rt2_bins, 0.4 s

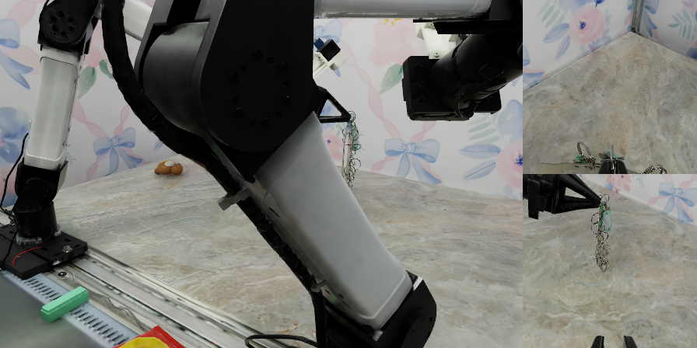R 260 -257 267, 66 59 -47, 66 -75 -1, 11. L 421 -69 214, 63 -68 -37, -73 -68 1, 2. Camera -304 -423 361, 76 57 -31, 60 -80 -1

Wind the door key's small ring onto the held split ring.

0 128 128 128 128 128 128 225 128 128 128 128 128 127 255
